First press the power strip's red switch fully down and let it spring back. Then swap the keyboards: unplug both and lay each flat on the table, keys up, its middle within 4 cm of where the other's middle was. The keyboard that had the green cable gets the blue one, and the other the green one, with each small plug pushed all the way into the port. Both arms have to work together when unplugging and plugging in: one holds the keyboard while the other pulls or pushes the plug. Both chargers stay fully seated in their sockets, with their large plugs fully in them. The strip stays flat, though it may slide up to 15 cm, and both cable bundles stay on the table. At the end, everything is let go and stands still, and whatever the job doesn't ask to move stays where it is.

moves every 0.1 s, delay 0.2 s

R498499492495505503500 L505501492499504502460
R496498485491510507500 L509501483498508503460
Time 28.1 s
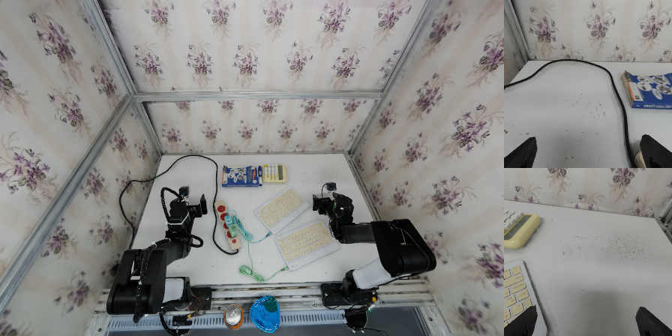C549 R583701382498538592599489506091 L436690371495527596600500505090

R495495479488515510500 L516502470497513505460
R496494478487518511500 L522504462495518507460
R501498483488516509500 L519508469494516506460
R504502481486518509500 L521514467492518507478
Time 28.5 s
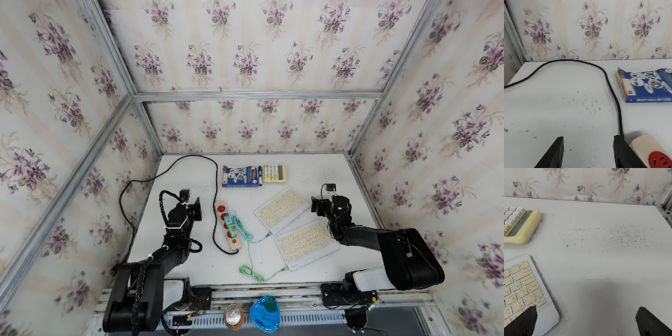C549 R581700378500544590600494503091 L438689367499527596600501501042

R504503478485519509500 L523520464489519508500
R502499482488516507500 L520519466490517507500
R501496481488517508500 L522518464490518507500
R502498478487518509500 L523522461488520508500
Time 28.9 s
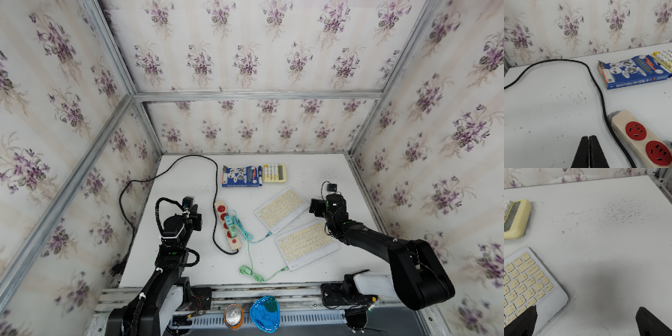C549 R579700372509557582599503487091 L444687356514528595598509483000

R501497481489516507500 L521524465488517507500
R502497479489517508500 L522522462489518507500
R502498477488518508500 L524522460488520507500
R501497481490515507500 L521519465489517506500
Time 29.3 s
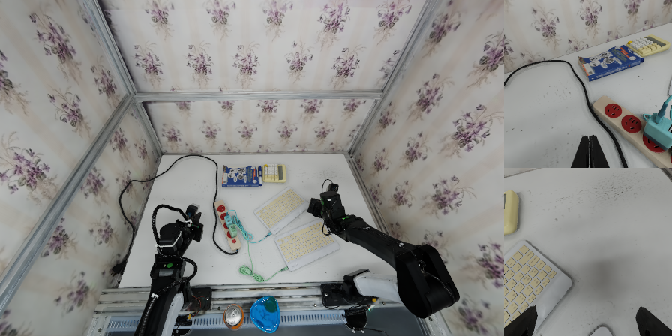C549 R578700367514567573596509474091 L449687347526532591594516468000

R501497480489516507500 L523514463490519506500
R501498478488517508500 L525511460490520507500
R501498481490515506500 L522505465493518506500
R500502479488516506500 L524505462493519506500
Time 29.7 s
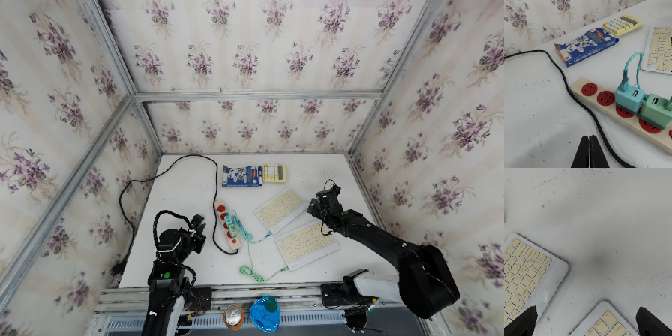C549 R577700362517577562591513460091 L454692337536542583587518453000

R499506476486517507500 L524508459492520507500
R499504480488514506500 L521506465494517505500
R498504478487515508500 L524509473494519506500
R497506475485516509500 L527513480493520507500
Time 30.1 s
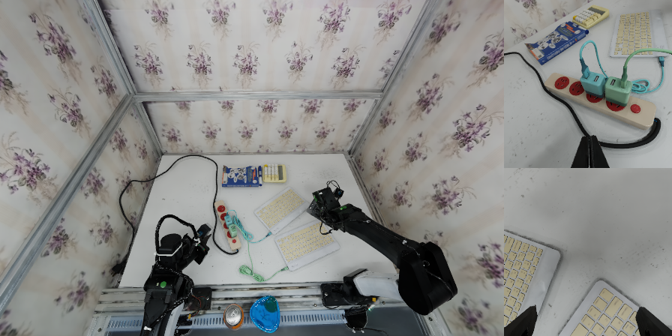C549 R577701357519584551583514446091 L461693327547549574575521438000

R495508474483518511500 L533517493493522508500
R495509473483518511500 L531517507495519508500
R496507476486515509500 L523509516500513506500
R496507475486515509500 L514498517506507503500
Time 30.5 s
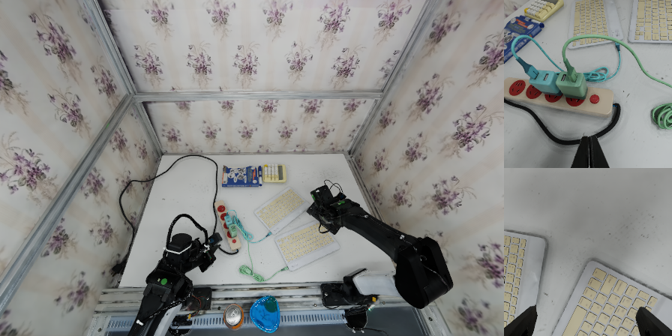C549 R576703352517591537572513432091 L470699320559560554557517419000

R496508475484517510500 L507488514510503500500
R495509475483518510500 L504487510509501499500
R496508476484517509500 L502490506506501499500
R496505477486515508500 L502493504504501499500
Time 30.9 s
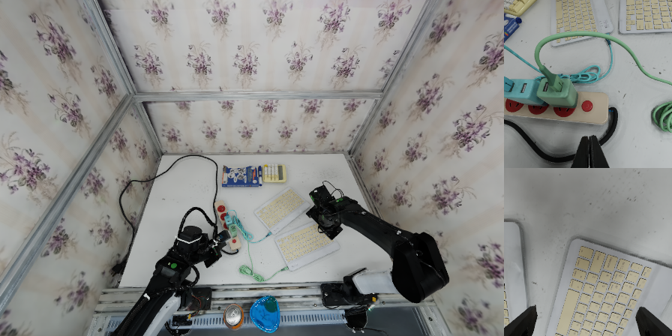C549 R574706346512597522561511421091 L474702323560564548550517415000

R498502483490510506500 L502493503504501499500
R499501485491509504500 L502494502503501499500
R499501487492508504500 L501495502
R500502486491508504500 L501497501
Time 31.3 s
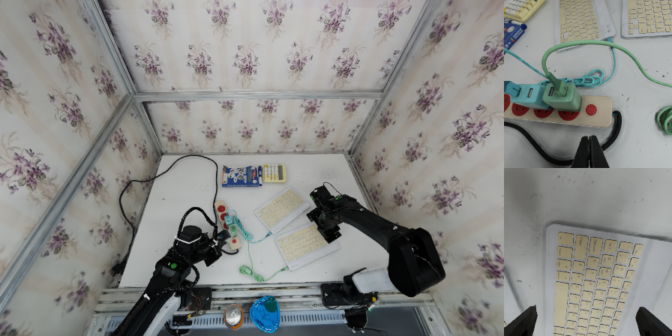C549 R573709342506599511549507413091 L474701324560562550550520415000

R500502485490508504500 L501498500
R500503484490508503500
R500502485491506502500
R501500488493505501500
